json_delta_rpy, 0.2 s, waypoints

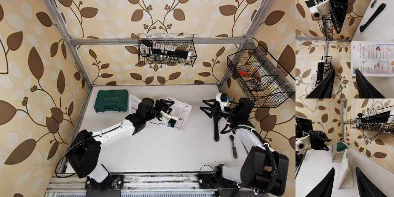R 327 -242 269, 50 86 -6, 86 -51 -2, 50. L 321 -62 268, 49 -84 -23, -22 13 -97, 49. Camera -125 62 885, 63 0 -77, -1 -100 -1

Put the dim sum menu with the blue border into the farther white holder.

{"right": {"position": {"x": 0.3, "y": -0.1, "z": 0.0}}, "left": {"position": {"x": -2.9, "y": 2.1, "z": -5.1}, "rotation": {"roll": 0.6, "pitch": 1.4, "yaw": 0.0}, "grip": 0.53}}
